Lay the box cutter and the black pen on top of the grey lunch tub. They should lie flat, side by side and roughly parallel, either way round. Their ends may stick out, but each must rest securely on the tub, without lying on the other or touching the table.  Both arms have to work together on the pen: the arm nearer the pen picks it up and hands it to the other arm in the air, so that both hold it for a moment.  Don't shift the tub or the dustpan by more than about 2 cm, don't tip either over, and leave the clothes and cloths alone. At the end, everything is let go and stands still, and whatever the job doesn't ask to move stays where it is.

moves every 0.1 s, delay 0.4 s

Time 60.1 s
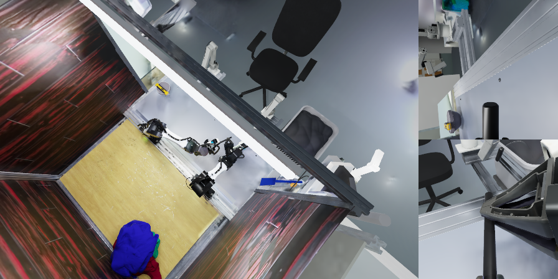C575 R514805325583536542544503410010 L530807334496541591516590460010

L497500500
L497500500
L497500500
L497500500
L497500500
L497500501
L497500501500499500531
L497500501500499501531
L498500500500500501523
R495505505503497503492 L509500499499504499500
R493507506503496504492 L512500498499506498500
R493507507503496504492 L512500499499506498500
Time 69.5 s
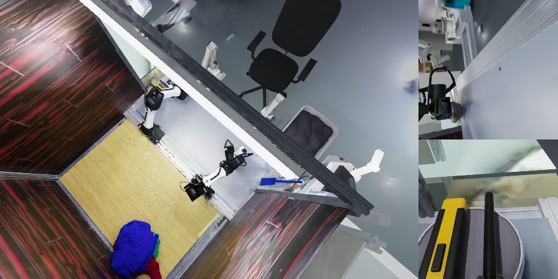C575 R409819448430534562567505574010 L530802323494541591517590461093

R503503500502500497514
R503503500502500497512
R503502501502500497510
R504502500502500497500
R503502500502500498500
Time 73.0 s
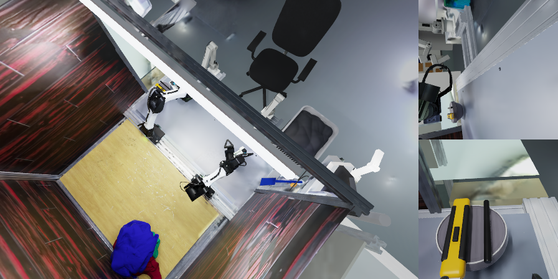C575 R421805438432535565569502572060 L530802323494541591517590461093

R500497500
R500498501
hold
hold
hold
hold
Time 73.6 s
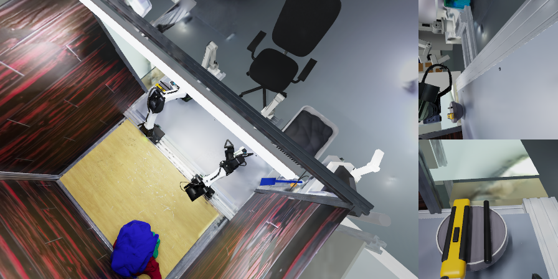C575 R421805438432535565570502572060 L530802323494541591517590461093

hold
hold
hold
hold
hold
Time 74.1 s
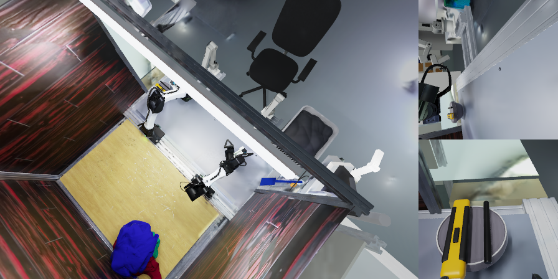C575 R421804438432535565570502572060 L530802323494541591517590461093

done
